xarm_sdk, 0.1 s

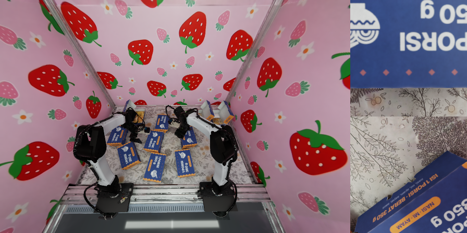R 342 -105 110, 14 8 -99, 86 -49 8, 81. L 329 192 76, -8 -40 -91, -99 16 1, 94. Camera -73 -51 800, 64 -1 -77, -1 -100 0
right.set_servo_cartesian([342.5, -104.9, 109.9, 175.2, -8.1, 60.9])
right.set_gripper_position(719)
left.set_servo_cartesian([329.4, 192.2, 76.2, 179.1, -24.1, -98.7])
left.set_gripper_position(838)

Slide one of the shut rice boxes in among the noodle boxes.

right.set_servo_cartesian([341.8, -107.0, 106.9, 177.1, -11.6, 64.7])
right.set_gripper_position(847)
left.set_servo_cartesian([336.7, 190.6, 58.0, 181.3, -23.8, -99.6])
left.set_gripper_position(847)
